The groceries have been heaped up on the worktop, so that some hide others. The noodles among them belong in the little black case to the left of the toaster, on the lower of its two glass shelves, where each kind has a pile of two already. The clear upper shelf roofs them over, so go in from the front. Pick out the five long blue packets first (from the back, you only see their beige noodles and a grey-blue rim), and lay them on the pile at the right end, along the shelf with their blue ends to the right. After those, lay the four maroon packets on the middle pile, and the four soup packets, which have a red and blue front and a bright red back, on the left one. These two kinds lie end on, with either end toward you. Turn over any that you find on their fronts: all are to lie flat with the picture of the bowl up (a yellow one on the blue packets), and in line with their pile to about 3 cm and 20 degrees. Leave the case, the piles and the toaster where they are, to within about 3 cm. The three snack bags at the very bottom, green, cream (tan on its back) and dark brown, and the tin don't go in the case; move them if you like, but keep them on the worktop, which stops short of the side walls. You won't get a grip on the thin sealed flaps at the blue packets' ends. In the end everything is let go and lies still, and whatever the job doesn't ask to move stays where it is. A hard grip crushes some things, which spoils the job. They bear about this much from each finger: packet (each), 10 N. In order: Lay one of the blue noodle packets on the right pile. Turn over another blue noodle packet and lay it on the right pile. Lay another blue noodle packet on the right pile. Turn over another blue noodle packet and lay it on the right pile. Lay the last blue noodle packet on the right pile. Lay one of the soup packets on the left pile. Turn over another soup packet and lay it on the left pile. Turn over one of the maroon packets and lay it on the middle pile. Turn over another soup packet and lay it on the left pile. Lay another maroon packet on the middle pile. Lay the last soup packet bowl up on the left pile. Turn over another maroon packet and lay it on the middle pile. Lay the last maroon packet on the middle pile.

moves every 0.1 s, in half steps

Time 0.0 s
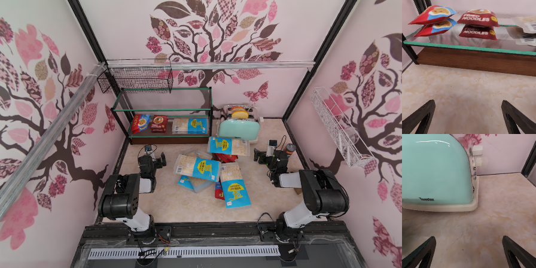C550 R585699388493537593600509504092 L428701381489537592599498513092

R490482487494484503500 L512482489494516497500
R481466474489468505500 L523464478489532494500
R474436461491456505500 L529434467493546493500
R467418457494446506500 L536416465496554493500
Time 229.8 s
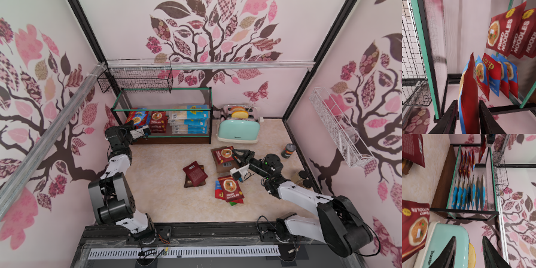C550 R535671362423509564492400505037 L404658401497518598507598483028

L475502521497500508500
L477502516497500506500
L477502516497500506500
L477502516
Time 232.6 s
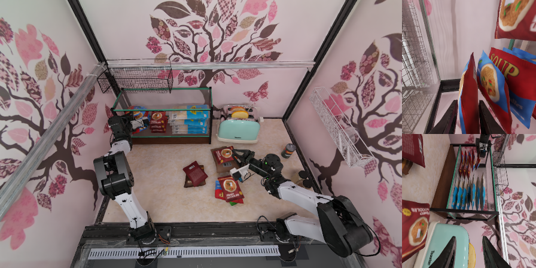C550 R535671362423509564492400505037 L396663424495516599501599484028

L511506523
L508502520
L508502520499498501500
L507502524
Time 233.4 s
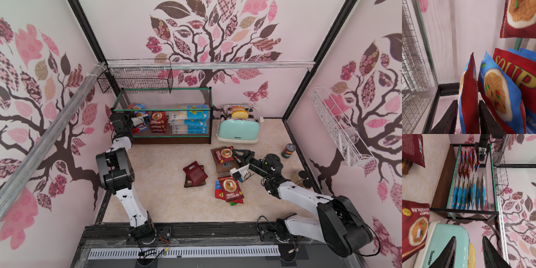C550 R535671362423509564492400505037 L395663429495516599500599484028

L511508509
L511504506
L511504506
L511504506
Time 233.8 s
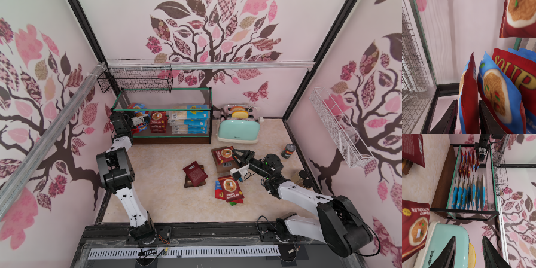C550 R535671362423509564492400505037 L395663430495516599501599484028

L511504506
L510504504
L506502503
hold
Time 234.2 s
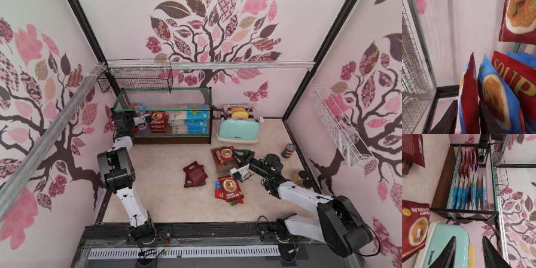C550 R535671362423509564492400505037 L397664430494516598500599484028

hold
hold
R494502500503484506463 L500500500499500501515
R487502498505468509463 L500496500499500501515
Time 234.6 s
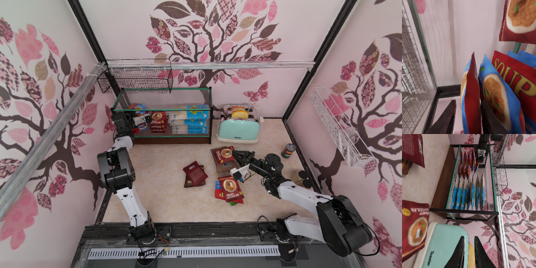C550 R535671363422508562493400505007 L397663430494516599500599484038

R487514498503460509486 L503488472503502503509
R483516491500456508500 L506482442504504504500
R483506488503454509500 L510474415507506504500
R485498487504464507500 L510462424510506504500
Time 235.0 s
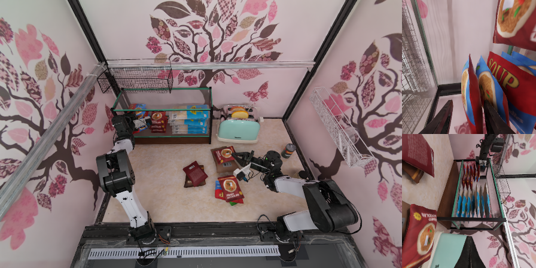C550 R535677364413508549495400507000 L399664424495516599500599484042

R489508488498466504500 L514464423510504504500
R492518489491466503500 L522472418508500506500
R496532496484466501500 L535486406
R496530496486472500500 L529482426506500503500
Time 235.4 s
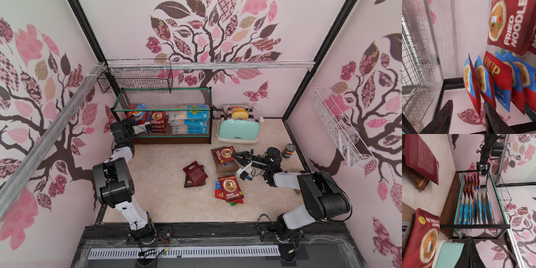C550 R535679364407508537496401511000 L402662413495515599499599485042

R496532490485474495500 L534484431
R497532489485476493500 L543496432503498503500
R500536492480476491500 L557512421
R500538492482480493500 L547504436500500500500
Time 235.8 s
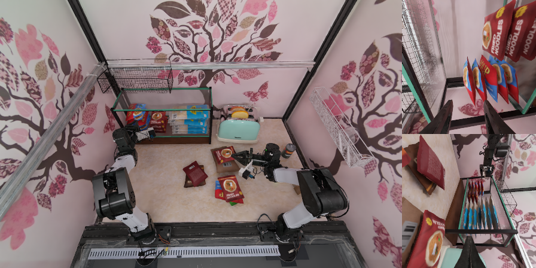C550 R536681364405512528492401515000 L409663403495515599498599485042

R500534492489482491500 L544504439500498500500
R499526493496482490500 L545512437497498500500
R500516497503482489500 L557524426494498497500
R500514497503486492500 L545518440494500497500
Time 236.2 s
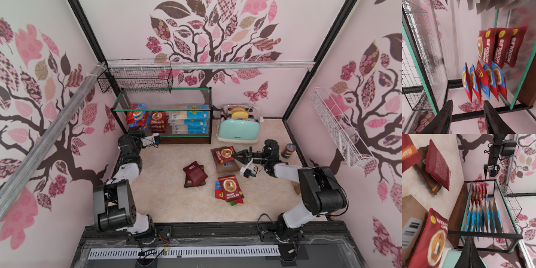C550 R536682365404516522486402513000 L417664395496515599497599485042

R500520492472494499500 L542520440494498497500
R499522487440500507500 L544526436493496496500
R499516490418506515500 L555536425490496496500
R499510493425506514500 L544530439492496494500
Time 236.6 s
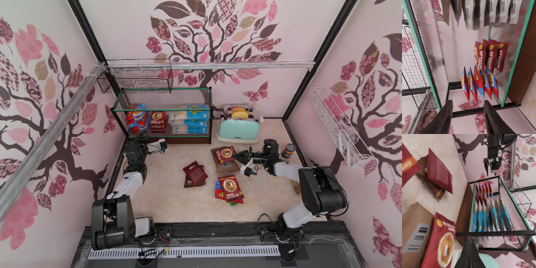C550 R536683365404519521489406533000 L426665386497516599497599484042

R497508494419508517500 L540528440492494494500
R497508494411510516500 L541534436490492496500
R497508494401512520500 L551542426487494495500
R497506494419508517500 L535536439489494497500
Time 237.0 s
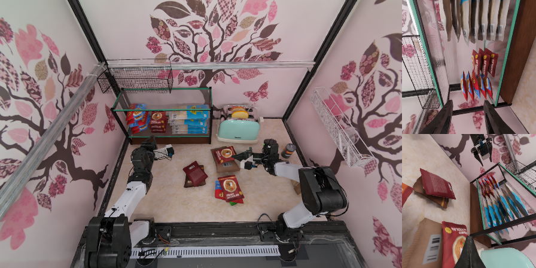C550 R536683364404519520499424566000 L436665378498516599497599484042

R496506496416510517500 L530536441489492497500
R496506496410510519500 L534542440487490498500
R496506496401512520500 L548546429487492498500
R496506496419508517500 L528538443489490500500
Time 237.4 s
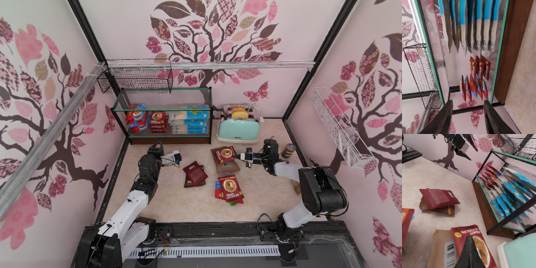C550 R536683364404519520510455589000 L446666370500518598497598482042

R496506496418508518500 L521538444489486500500
R496504496412510518500 L525540443490486501500
R496506496401512520500 L540542432490488501500
R496506496422508517500 L520536448492488500500
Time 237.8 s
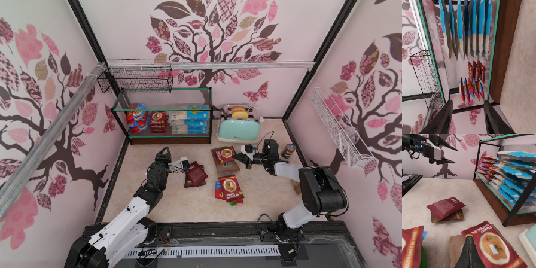C550 R536683365404519520519493598000 L456667362500519598497598481042

R497514486438500507500 L512532452493484501500
R499520479452490499500 L518534449493484501500
R499528470456484495500 L541532439494488503500
R499526470468484495500 L522528451496488501500
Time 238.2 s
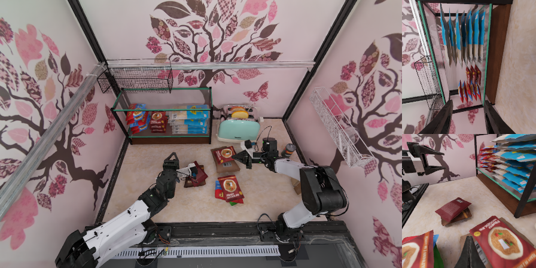C550 R536683364404523515518514597000 L466669354501520598496598480042

R499530467475482494500 L512526455497486503500
R499526467479480492500 L517524457497486503500
R501520472483478491500 L539524449497492503500
R501514472486480494500 L528516460499492501500
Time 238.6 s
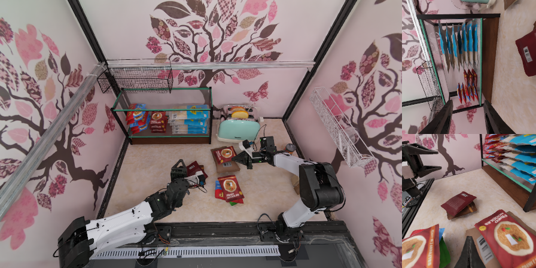C550 R537686362405530507513519597000 L474672347502522598493597478042

R501516469490480493500 L525508462501490499500
R498516469492478491500 L528508460501492499500
R498514474496476490500 L542512451501496501500
R498512477496480490500 L528512462
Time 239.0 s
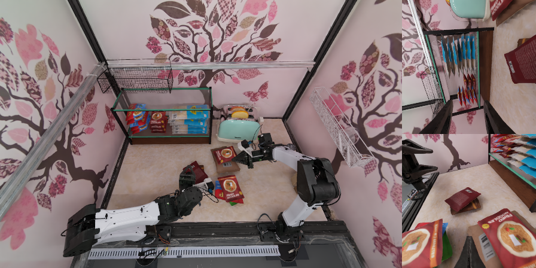C550 R537686362406534499506518598000 L484673340504522598492597479042

R496514473497480489500 L523514464500492503500
R495516472497478486500 L526516461500494506500
R491516476499476484500 L541520453500498506500
R489516474499478487500 L523518464500496506500
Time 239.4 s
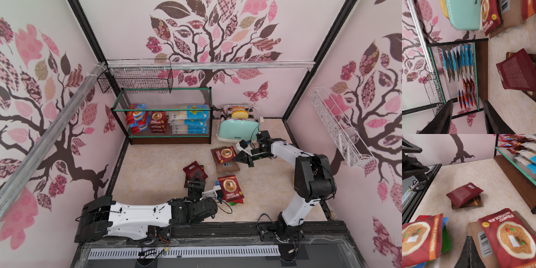C550 R537686361409541494499513599000 L494675333507523597489597478042

R489516471499478487500 L521520467500494506500
R489516471497478486500 L525520465503494506500
R485516476499476484500 L539522457501498507500
R488514476499478487500 L521520467501498507500
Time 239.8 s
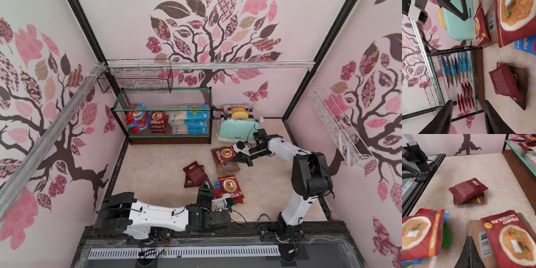C550 R535687360413548488491508599000 L504679326509525596488596476042

R488516473497478486500 L519516471503496503500
R489516471497478486500 L525514471503496500500
R486514471499476484500 L543516464503496500500
R488514473496480487500 L525512474
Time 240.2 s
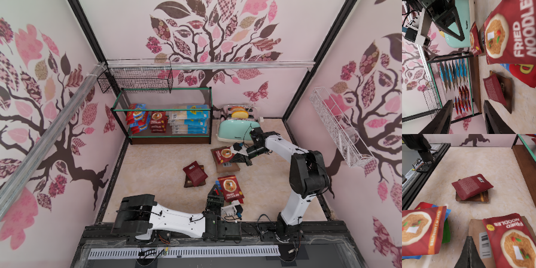C550 R534688359418555483483504598000 L514682320510527596490596474042

R488514473496480487500 L522512474506496500500
R489516471495478486500 L525512474504498499500
R486516471496476484500 L542516466504498499500
R489514471495480486500 L529512475
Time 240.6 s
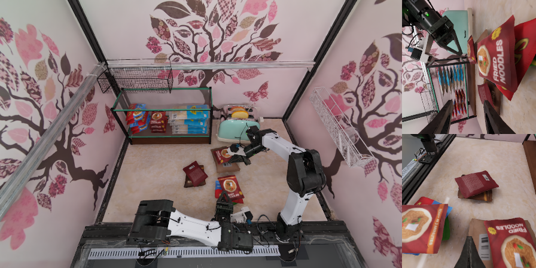C550 R532688358423561479475501597000 L524685314512527595495596473042

R489514469495480486500 L527512477506498503500
R489514469496478484500 L529514475504498504500
R488514470496478484500 L539516471504500504500
R489514471495480486500 L530518474506500506500
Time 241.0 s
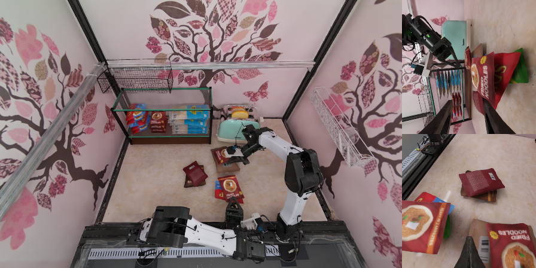C550 R530689357429567476467499594000 L533687309514527595499596473042

R489514469493482487500 L517516481505500509500
R489512471495482489500 L510510487505500509500
R488512473493482490500 L510508490505500509500
R489510474493484490500 L506506492505500509500
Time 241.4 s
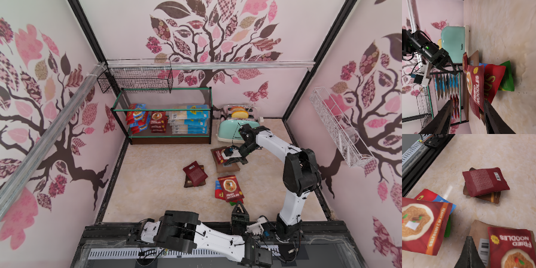C550 R529689356434571474461497592000 L539689306515527595501596472042

R492512474492486491500 L503508494504500510500
R494512473490488493500 L499508496505500511500
R493510476492488494500 L496508496505498511500
R495510477490490496500 L490506498505498511500
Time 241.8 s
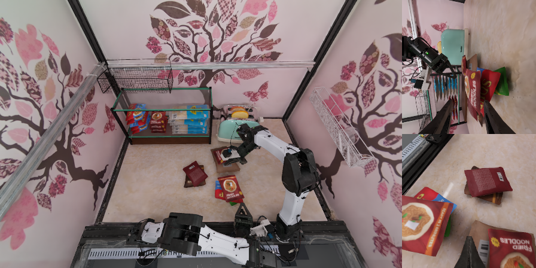C550 R528689355437573474458496590000 L542690304516527595503596472042

R491508476492488494500 L484504501505500514500
R486508471493484493500 L479502507505500514500
R484508471493484493500 L479502507505500514500
R488510473490486493500 L479502507505500514500
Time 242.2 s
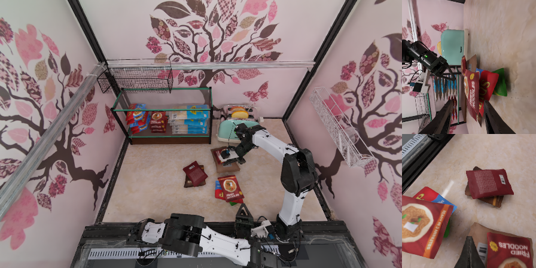C550 R526689355439575473453494588000 L543691304516527595503596472042

R496512476489490494500 L479502507505500514500
R500512477487494495500 L479502507505500514500
R500510477487494495500 L483498505505500511500
R499510476487494495500 L490494504504500507500
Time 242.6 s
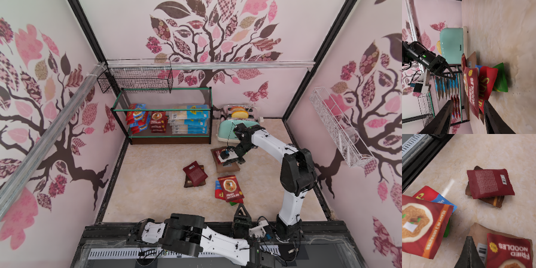C550 R526689354440575472452495588000 L540692304514527595497596473042

R499510476487494495500 L497492503
R498508480489496497500 L499492501
R499504487493496498500 L501494501
R499500493 L501494501
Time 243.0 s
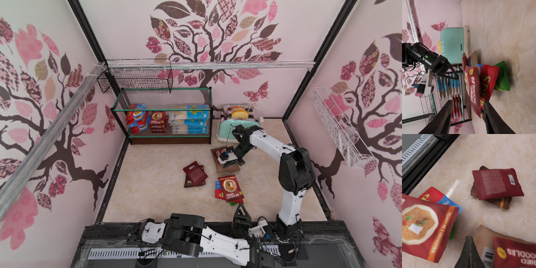C550 R526691352443575468450500587000 L540691305514526596496597474042

R500498497 L501496501
R499498499
hold
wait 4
L507516507500498494505
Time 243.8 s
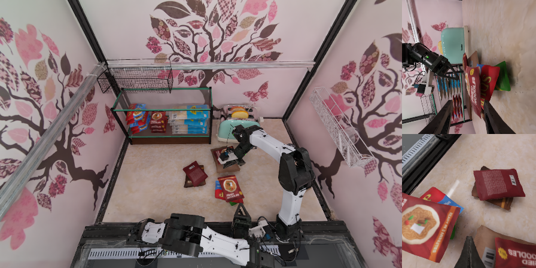C550 R526691352443575467450500587000 L540691305514526596496597475043

R500500500 L512534516502498490505
L514532520500498489500
L509528524500498492500
L508516528500498494500
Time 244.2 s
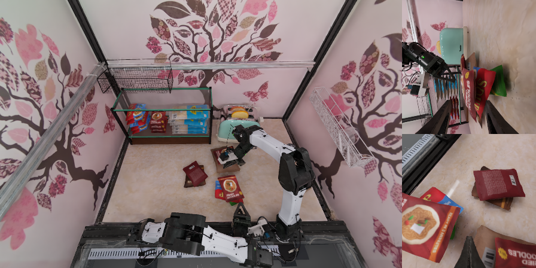C550 R526690352443575467450500587000 L541695306515525596500597475047

L502506528
L501496527
L501488527499498493500
L504488527499498493500
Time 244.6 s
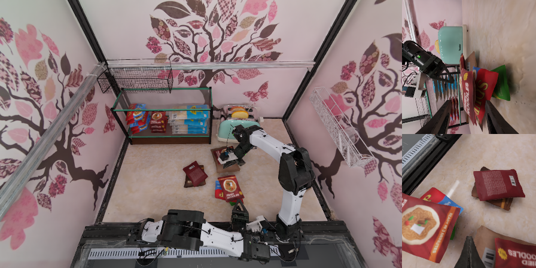C550 R526690352443575467450500587000 L540696310514525596499597475047

L502492526499498493500
R499524501504500502500 L501498527
R494548500507500504500 L499498525500500497500
R500564489503500500500 L502496526
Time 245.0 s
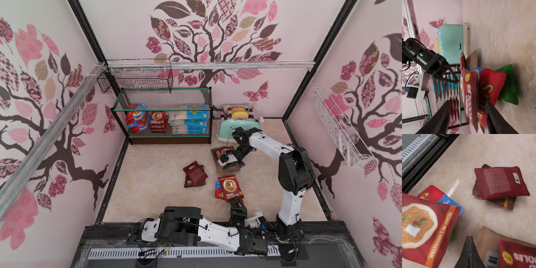C550 R526694351442575467450500587000 L538696314514525596499597475047

R500558486501500499500 L504494524
R499536493 L507494519
R497518500 L507494519497500494500
R497508503 L505496520
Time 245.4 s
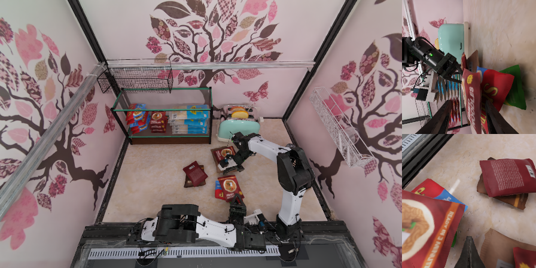C550 R526701349442575467449500586000 L538696317514524596499597476047

R502504490 L501496524497502497500
R505504479 L502498526
R506500478 L507498519496502496500
R503488483 L509498519494502494500
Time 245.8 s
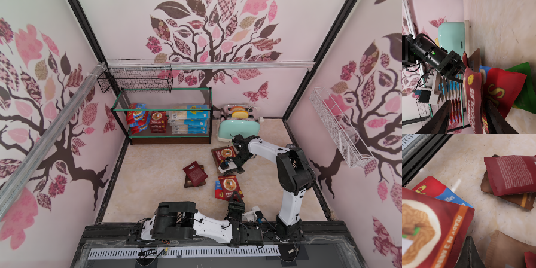C550 R527704347443575466449500586000 L537695319514523596497597477047

R503484483 L508500520494502494500
R505486482 L504500521496500496500
R505488482 L502498523497500497500
R505490482 L498496524497498497500
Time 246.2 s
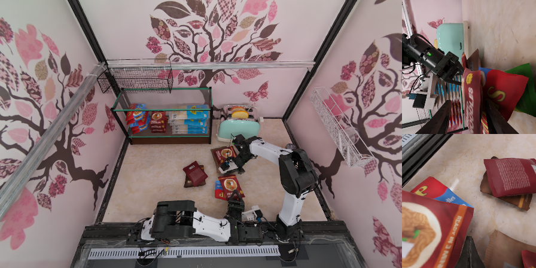C550 R527703346442575468449497586000 L536696321514524596495597476047

R503492483496502496500 L494496525497498500500
R503490486 L500496520
R505488487 L504496513
R505488487 L507498507497500494500
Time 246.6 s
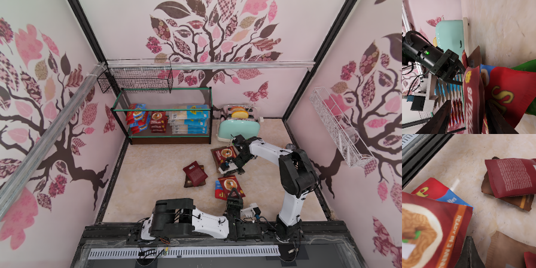C550 R527703346442575468449498586000 L535696323513524596493597476047

R503490489 L506498506497500494500
R504494490 L506498506497500494500
R503500494 L506498506497500494500
R504504496 L506498506497500494500
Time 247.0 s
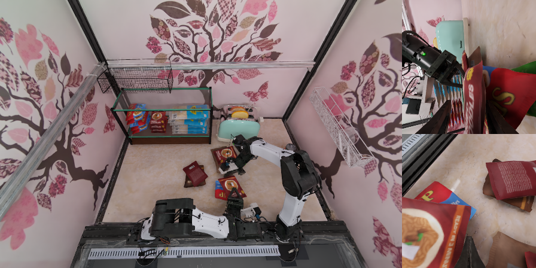C550 R527701344442575467450499587000 L536696324513524596494597476047

R503504500 L504498504
R503504500
R503502503
hold
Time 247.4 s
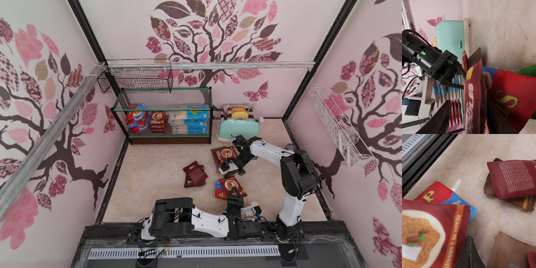C550 R527701344443575467450500587000 L536696324513525596496597475047

hold
hold
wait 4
L500498500500500500477
R500500500 L500496500500500500477
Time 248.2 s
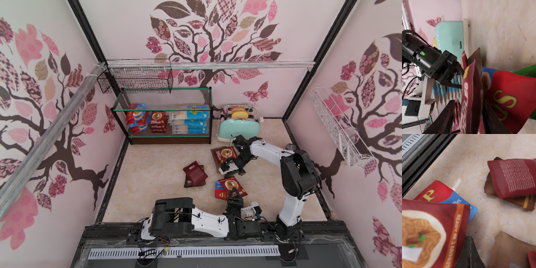C550 R528702344443575467450500587000 L536696324514525596496597475032

R497478523494502500500 L500496500501500499487
R495458544489506497500 L500494500
R493458545489506497500 L499494501
R509456519490514498500 L493484507500498497500
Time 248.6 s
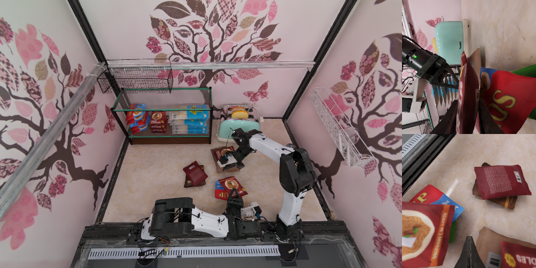C550 R526695351442575469451499587000 L536696324514526596496597475027

R527452482490522498500 L484474512500498494500
R526446475494524500500 L483470517
R529428470500528503500 L474476522499500496500
R530426468500530500500 L474484525499500496500
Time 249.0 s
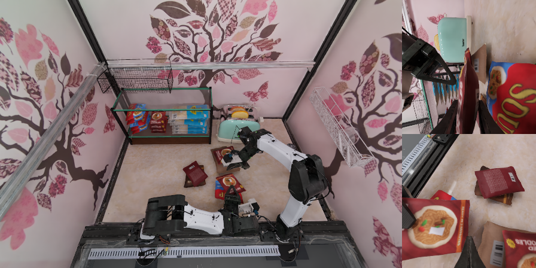C550 R530686347440576475460499592000 L532692327514526596498597474027

R529442470494530500500 L477492522499502496500
R525450474494528500500 L468490533497502491500
R522456476494526500500 L458488543497504489500
R519462479496524498500 L454486547496504487500
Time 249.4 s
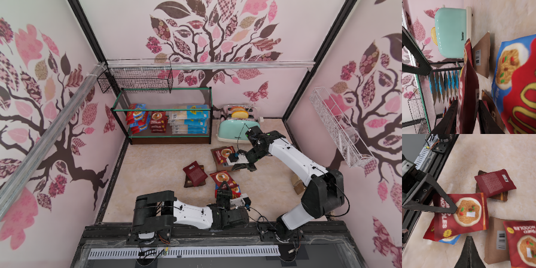C550 R534676341437575482472499596000 L523692333513528595500596472027

R514474489497518500500 L455486549497506489500
R509490497497512500500 L459490547499508490500
R504502504494508500500 L454498547499508496500
R503506506496506498500 L474496533499508496500
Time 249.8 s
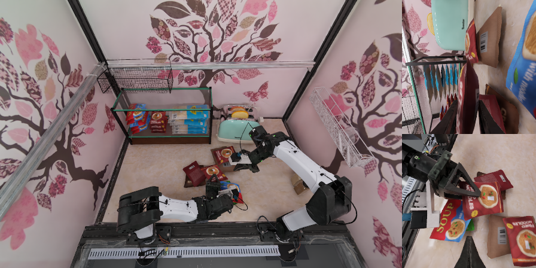C550 R535673340436575485476499597000 L512692341513530595501595470027

R501506507497506500500 L477496533499508496500
R501504507 L471498536499510496500
R498504507 L451504547497508497500
R498502507 L467500535500508497500
